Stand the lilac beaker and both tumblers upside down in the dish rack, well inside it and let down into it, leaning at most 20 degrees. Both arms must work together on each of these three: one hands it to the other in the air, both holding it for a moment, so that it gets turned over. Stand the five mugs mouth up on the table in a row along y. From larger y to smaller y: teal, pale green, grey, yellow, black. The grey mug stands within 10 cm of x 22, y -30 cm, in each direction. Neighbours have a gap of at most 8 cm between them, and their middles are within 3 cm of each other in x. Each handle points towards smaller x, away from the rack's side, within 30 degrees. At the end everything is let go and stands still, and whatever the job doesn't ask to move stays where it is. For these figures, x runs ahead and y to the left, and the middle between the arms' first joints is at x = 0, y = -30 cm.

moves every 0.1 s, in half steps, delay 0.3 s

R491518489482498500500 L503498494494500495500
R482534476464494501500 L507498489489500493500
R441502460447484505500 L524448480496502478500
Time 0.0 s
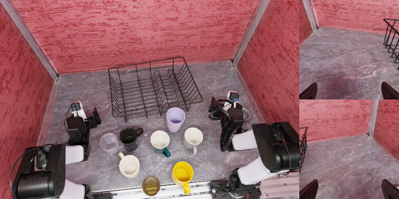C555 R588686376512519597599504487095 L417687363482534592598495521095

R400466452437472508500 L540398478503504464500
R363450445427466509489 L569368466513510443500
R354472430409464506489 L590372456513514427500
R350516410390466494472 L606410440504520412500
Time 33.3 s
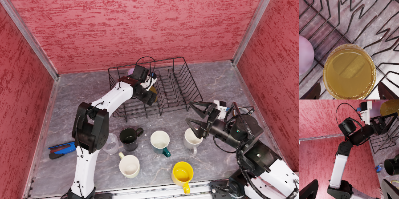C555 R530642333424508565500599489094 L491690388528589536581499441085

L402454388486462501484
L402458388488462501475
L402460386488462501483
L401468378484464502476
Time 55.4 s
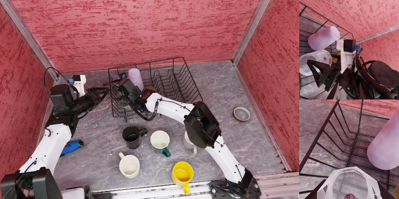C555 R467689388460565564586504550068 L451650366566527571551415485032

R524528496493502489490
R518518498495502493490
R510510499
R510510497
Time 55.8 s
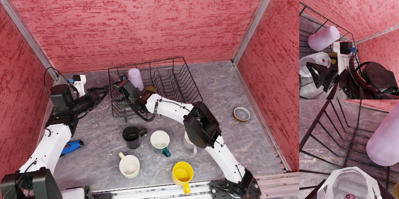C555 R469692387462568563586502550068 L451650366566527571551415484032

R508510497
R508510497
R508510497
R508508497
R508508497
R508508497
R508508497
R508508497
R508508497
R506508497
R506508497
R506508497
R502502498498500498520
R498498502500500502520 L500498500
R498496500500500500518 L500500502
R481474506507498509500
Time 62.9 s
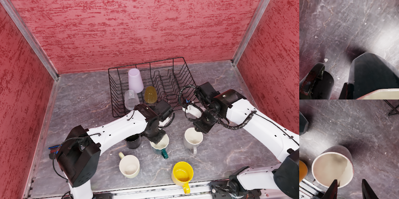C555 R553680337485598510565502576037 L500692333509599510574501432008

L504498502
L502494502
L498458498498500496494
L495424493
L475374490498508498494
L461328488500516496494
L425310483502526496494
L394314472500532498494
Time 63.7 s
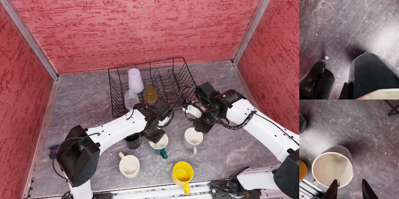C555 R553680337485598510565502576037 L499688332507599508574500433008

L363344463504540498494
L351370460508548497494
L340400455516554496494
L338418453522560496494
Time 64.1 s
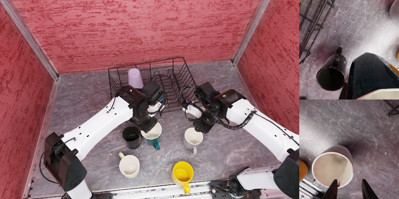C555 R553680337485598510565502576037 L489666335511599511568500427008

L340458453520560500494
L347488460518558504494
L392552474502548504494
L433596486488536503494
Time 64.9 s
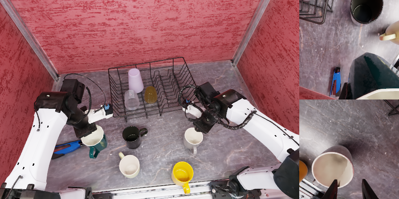C555 R553680337485598510565502576037 L440666326512599507541502409008

L512556519509504493494
L512544517509504493494
L513528511507504493494
L511520507505502492494
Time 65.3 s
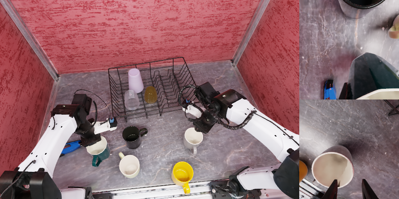C555 R553680337485598510565502576037 L440685326512599504537499407008

L512512505503502492494
L512508501501502494494
L510504499499502494494
L508498497499502494494
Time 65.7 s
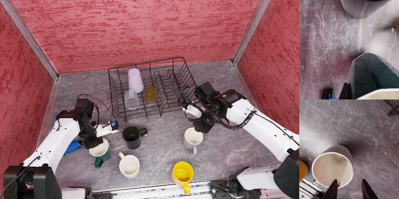C555 R553680337485598510565502576037 L440690327512599506537501407008

L509498495496502496494
L507500493496502496494
L507500493
L507498493
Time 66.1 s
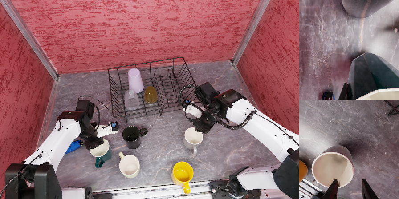C555 R553680337485598510565502576037 L440692327512599506537501407008

L507498493496502496494
L507498493496502496494
L507498493
L507500493
L507498495
L506498497
L506498497
L506498497
hold
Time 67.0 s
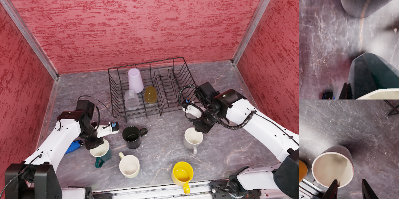C555 R553680337485598510565502576037 L440692327513599506536501407008

hold
hold
hold
hold
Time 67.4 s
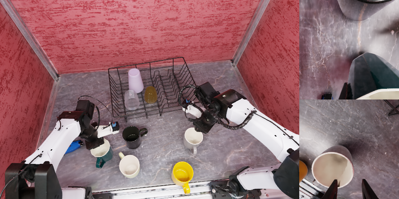C555 R553680337485598510565502576037 L441692327515599505536500407008

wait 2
L496498502
L495498506
L497498506
L497498506
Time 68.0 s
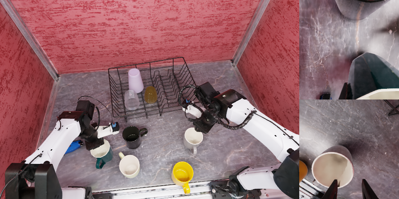C555 R553680337485598510565502576037 L441692326515599504536498407008

L497498506
L497498506
L497498506
L497498506
R497508506502500502500 L500500504
R495516510 L502504502500500498494
R495540512504498502500 L502508500
R497564510 L502512500
R500580504 L502512498498500498520
R500582504 L502514496498500498520
R500568504500500502500 L503512494496500500515
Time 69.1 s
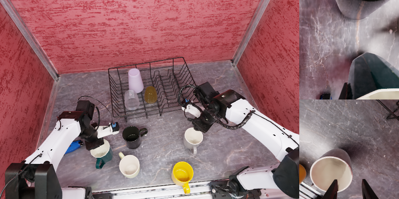C555 R552683339484598512565501576037 L441692326515599504536499407008

R502558500 L503510490
R500538500500500502472 L501488484492500499500
R502526498500500502472 L500466480490500499500
R502516498498500500478 L499432484492498499500
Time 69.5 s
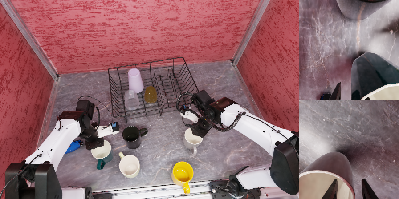C555 R552693338485598510565502576037 L441692326515599505536499407026

R502514496498500500492 L499408484494496499500
R505514494498500500493 L491390487500482496500
R505514494498500500493 L481384490503468494500
R505512492 L464402495507452491510
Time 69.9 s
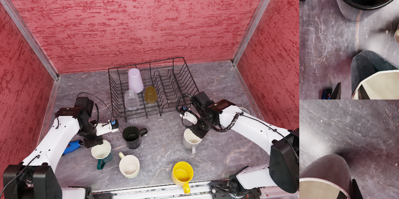C555 R552695339485598511565501576008 L441686327515599504536498407026

R505508490496500500493 L456422500509442487510
R493482489496502502493 L465460493507452487506
R483456488496506504493 L476480494505464488500
R431438484498504504493 L494494495503480492500
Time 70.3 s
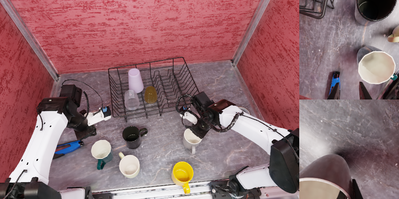C555 R552695339485598511565501576008 L435666329515598515554505416035

R383422483501502506493 L502500496501490494500
R345436481503500508493 L504502496501494494500
R344458475501504506493 L504502498
R368480478500508504493 L504502498
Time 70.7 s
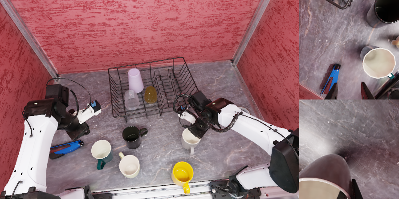C555 R547691337485598510563502577008 L432663329515597520566505425036

R385488483502508502493 L504504496
R410494492504510504493 L504504498
R424496499505508507493 L502504498
R447502505505508509493
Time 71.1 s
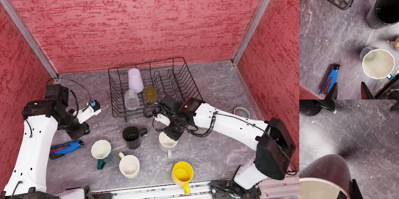C555 R519688332483598508558503581008 L432663328516597520567504426036

R461506510505506509493
R473504514507506509493
R479504512507504509493
R485506507505504507493
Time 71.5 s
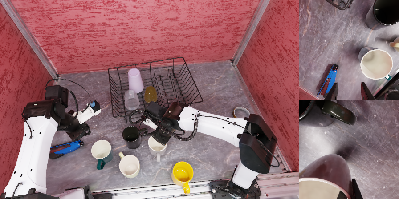C555 R511691330484598508559503581008 L432663328517597520568504426036

R492508503504504504493
R496508502
R498504502502502500493
R502504502
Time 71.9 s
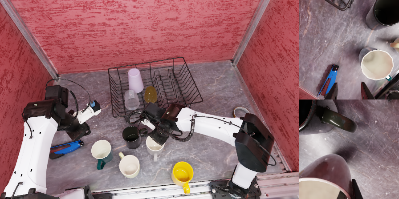C555 R509694331482598509560503580008 L432663328517596520568504426036

R504506500502502496493
R504504500
R504504500
R502504498
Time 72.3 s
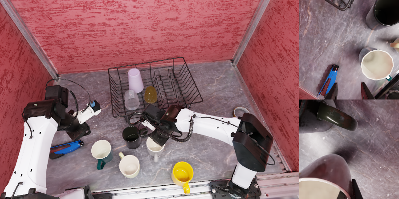C555 R510695331483598509560503580008 L432663328517596520568504426036

R502504498
R502504498
R502504500
R502504500
R502504500
R500502500500500500520
R498500502500500502520
R500498500500500500516
R504498496
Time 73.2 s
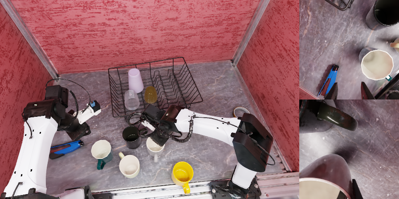C555 R510695331483598509560502580010 L432663328517596520568504426036

R509476495498500496500
R513452491497500494500
R501420490496486496500
R487394491500474498500
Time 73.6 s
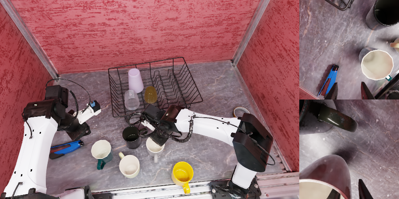C555 R509695331483598510560502580027 L432663328517596520568504426036

R461402484500444498500
R446424475499420494500
R435460468495402489500
R433480464495392487500
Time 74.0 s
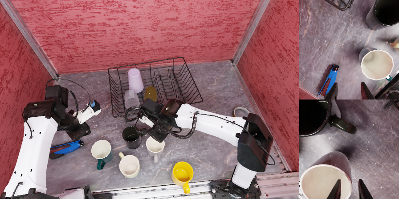C555 R507684332483598510555502584027 L432663328517596520568504426036

R435488464495388489509
R433484464497386494509
R435494470498400500505
R436504474498414502500
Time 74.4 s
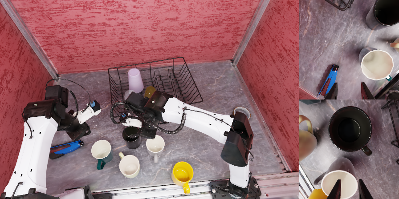C555 R493677331482598502514500599029 L432663328517596520568504426036

R468516477496440500500
R490518481494464497500
R510510483494480495500
R509502485494488497500
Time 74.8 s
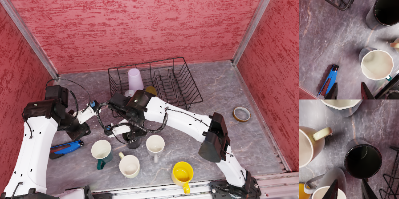C555 R478679331482598495464499593036 L432663328517596520568504426036

R509502485494492497500
R509502485494494497500
R509500487494496497500
R507496487494496499500
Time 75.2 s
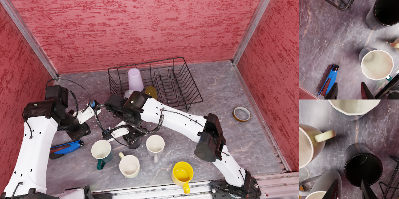C555 R477680330483598494458499591036 L432663328517596520568504426036

R505496488
R507496491
R507494495
R504494496
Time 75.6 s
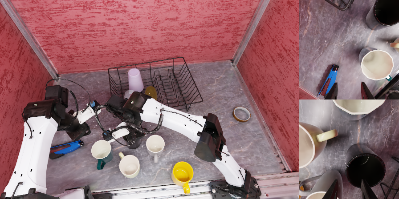C555 R478681329484598491457501590036 L432663328517596520568504426036

R502492498
R500492500
R500492502
R500492502
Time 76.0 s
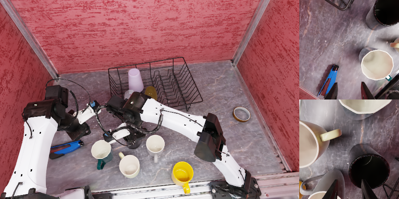C555 R478681328485598490456502590036 L432663328517596520568504426036

R500492502
R498492502
R498492502
R500492502
R498492502
R498494502
R498496502
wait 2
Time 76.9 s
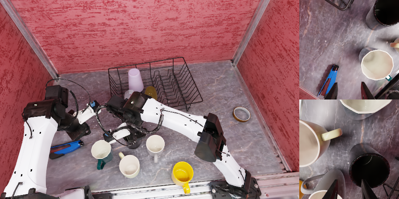C555 R479681328484598490456502590036 L432663328517596520568504426036

R494506503502502502500
R489514507504502504500
R489538507
R491564505
R494578503502504500500
R489582505
R489566505502502502500
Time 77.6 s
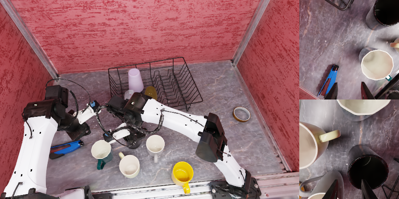C555 R478683328483598491456501590036 L432663328517596520568504426036

R491554505502502502500
R491534505502502502470
R496528504500502500470
R498520502500502498481
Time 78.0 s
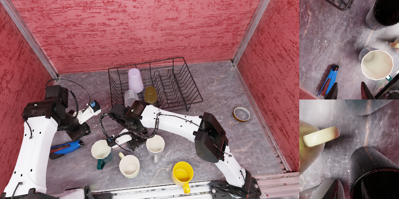C555 R479693328485598490456502590036 L432663328517596520568504426036

R502520502500502498493
R502520502500502498494
R502520502500502498494
R502520502
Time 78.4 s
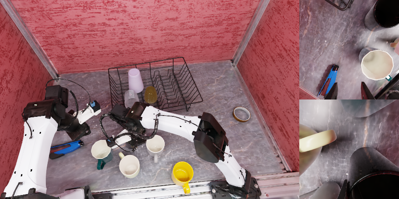C555 R478695328483598490456501590007 L432663328517596520568504426036

R502520502
R502520502
R502514502
R502508502
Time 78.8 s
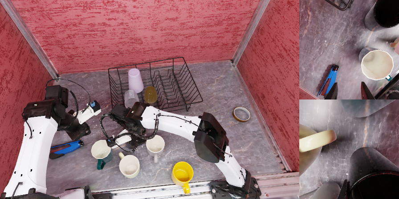C555 R478695328483598490457501590007 L432663328517596520568504426036

R506468501
R510430499
R506372501504500502494
R493326507509500513494
R505320509510514521494
R528338507508526519494
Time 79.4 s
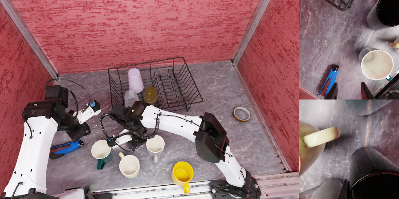C555 R479691328484598490457503590007 L432663328517596520568504426036

R580400503498554500494
R610424506493576491494
R629446514493594489494
R636466523493606487494
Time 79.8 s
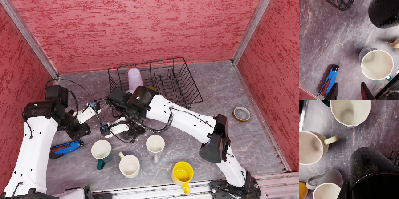C555 R479667328475597495465496594007 L432663328517596520568504426036

R634486527497610494494
R630498524500612498494
R628504524506614503494
R622502527511614507494
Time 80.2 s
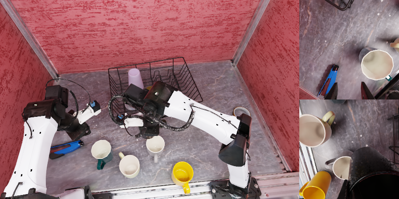C555 R501664327484599499512503599007 L432663328517596520568504426036

R617510533515614509494
R617518535515614509494
R617532537515612509494
R617540537515610509494
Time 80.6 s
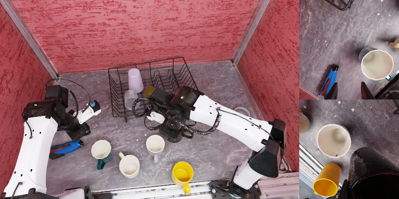C555 R524669325489599505562503578007 L432663328517596520568504426036

R607552536517600508494
R597560535518590506494
R569560533518568506494
R547556533516550503494
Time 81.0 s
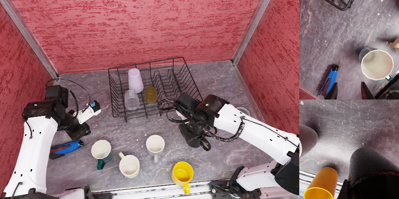C555 R542677325492599511592503540007 L432663328517596520568504426036

R523542532516530503494
R509534531516518501494
R503522528514510501494
R504516526512506499494
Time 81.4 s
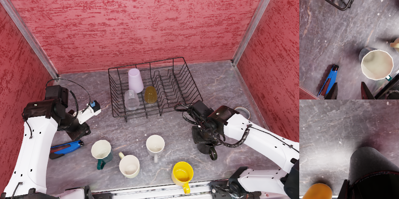C555 R554692325497599514600502505007 L432663328517596520568504426036

R504512522510504497494
R506518517506504497494
R509520513505504494494
R509522511503502494494
